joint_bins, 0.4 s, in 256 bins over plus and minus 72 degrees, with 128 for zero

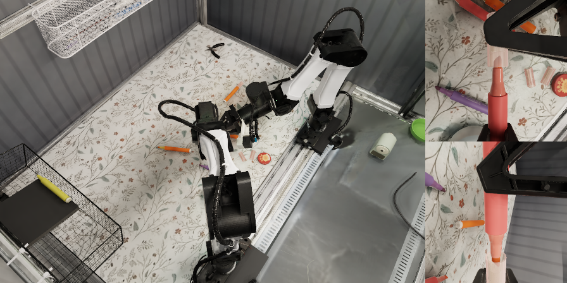R joints 43 86 21 45 -12 -91, 253 -14 116, 51 79 -34, 25 24 94, 14. L joints -45 85 60 -45 14 -6, 200 49 120, 6 -40 -92, -68 -69 25, 14. Camera -95 497 998, 32 -44 -84, -81 -59 0

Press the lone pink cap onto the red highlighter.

135 127 128 128 131 131 0 128 128 129 132 128 128 0
